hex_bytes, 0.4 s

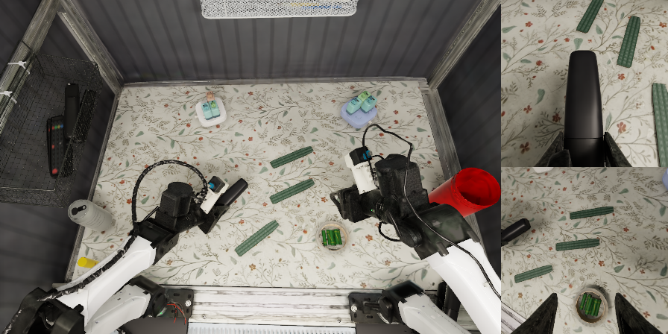R 182 670 242, -37 77 52, 91 21 35, 55. L -136 795 261, 54 68 50, 69 -1 -72, 35. Camera 868, -6 90 43, 100 6 0

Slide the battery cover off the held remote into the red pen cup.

7DE698838A5A9105BF62A9EA9F77C658186DA30FFF
